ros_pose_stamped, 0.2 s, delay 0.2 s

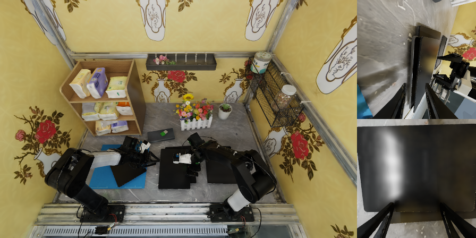R 221 -103 40, 0 42 -91, 100 -1 -1, 88. L 248 73 45, 7 -79 -61, 8 -60 79, 35. Camera -136 -64 882, 64 1 -77, 0 -100 -1
right_pose: {position: {x: 0.2211, y: -0.1025, z: 0.0397}, orientation: {x: -0.694, y: -0.686, z: -0.152, w: 0.155}}
right_gripper: {position: 0.0881}
left_pose: {position: {x: 0.2484, y: 0.0728, z: 0.0449}, orientation: {x: 0.895, y: 0.052, z: 0.015, w: 0.443}}
left_gripper: {position: 0.0352}

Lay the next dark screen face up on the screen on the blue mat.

right_pose: {position: {x: 0.2210, y: -0.1026, z: 0.0394}, orientation: {x: -0.694, y: -0.686, z: -0.151, w: 0.155}}
right_gripper: {position: 0.0888}
left_pose: {position: {x: 0.2475, y: 0.0667, z: 0.0482}, orientation: {x: 0.892, y: 0.036, z: 0.019, w: 0.451}}
left_gripper: {position: 0.0345}
